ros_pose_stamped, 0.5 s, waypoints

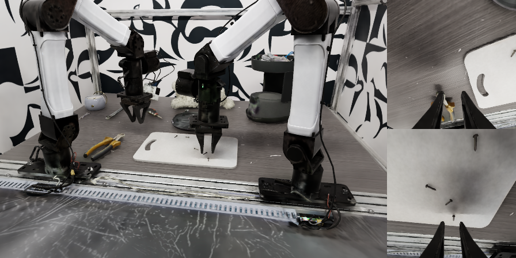R 132 -69 42, 0 1 -100, 15 -99 -1, 24. L 257 184 68, 1 0 -100, -38 -92 0, 27. Camera -550 -138 393, 91 15 -39, 16 -99 0
right_pose: {position: {x: 0.1315, y: -0.0688, z: 0.0423}, orientation: {x: -0.997, y: -0.075, z: 0.000, w: 0.004}}
right_gripper: {position: 0.0236}
left_pose: {position: {x: 0.2568, y: 0.1845, z: 0.0681}, orientation: {x: 0.981, y: -0.196, z: 0.006, w: 0.001}}
left_gripper: {position: 0.0273}

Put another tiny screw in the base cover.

right_pose: {position: {x: 0.1256, y: -0.0740, z: 0.0422}, orientation: {x: -0.997, y: -0.077, z: -0.001, w: 0.002}}
right_gripper: {position: 0.0243}
left_pose: {position: {x: 0.2565, y: 0.1846, z: 0.0681}, orientation: {x: 0.981, y: -0.196, z: 0.006, w: 0.001}}
left_gripper: {position: 0.0276}
